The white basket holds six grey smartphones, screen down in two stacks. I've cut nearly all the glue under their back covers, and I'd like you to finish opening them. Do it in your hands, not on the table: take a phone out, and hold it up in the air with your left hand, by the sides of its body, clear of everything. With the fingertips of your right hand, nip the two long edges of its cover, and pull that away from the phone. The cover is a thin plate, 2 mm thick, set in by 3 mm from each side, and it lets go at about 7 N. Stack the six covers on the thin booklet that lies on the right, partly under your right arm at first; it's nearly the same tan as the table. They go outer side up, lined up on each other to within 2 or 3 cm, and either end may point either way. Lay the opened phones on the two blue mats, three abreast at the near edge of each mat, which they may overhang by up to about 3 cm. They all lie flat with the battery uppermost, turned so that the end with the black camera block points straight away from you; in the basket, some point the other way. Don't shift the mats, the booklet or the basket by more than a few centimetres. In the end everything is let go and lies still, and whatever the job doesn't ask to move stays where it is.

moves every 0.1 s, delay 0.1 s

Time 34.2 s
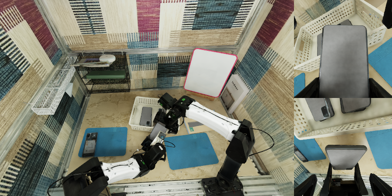C549 R516677342464593502587534464091 L507692335518549585585536461076

R494514504 L503492503502499498490
R496513503 L503496502
R498513502 L503498501
R498514501 L503498501
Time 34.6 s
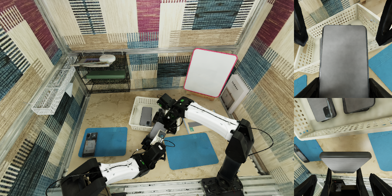C549 R515678343463593503586535464091 L508690336518546587586535463076

R499513500
R499508500 L500502500
R499502501 L499504499
L499504499
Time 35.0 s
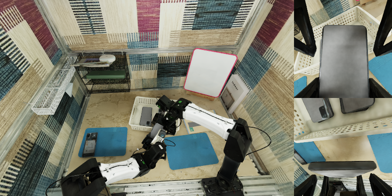C549 R515681343465594502587533463091 L508688336519546587587534463076

L499504499
L499504499
L499504499
L500503499
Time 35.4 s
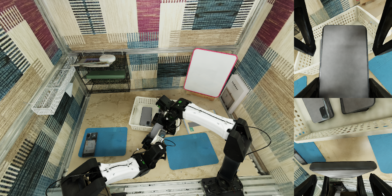C549 R515681343465594503587534463091 L508689336519546587586534463076

L500503499
L500502500
hold
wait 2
R501499500501500501481
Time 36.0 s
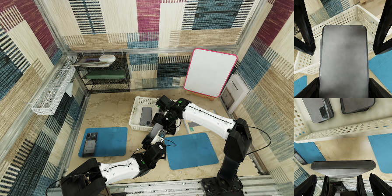C549 R515681343465594503587534463091 L508689336518546587586535463076

R502499501501499501481
R502499501501499501489
R502499501
R502501501
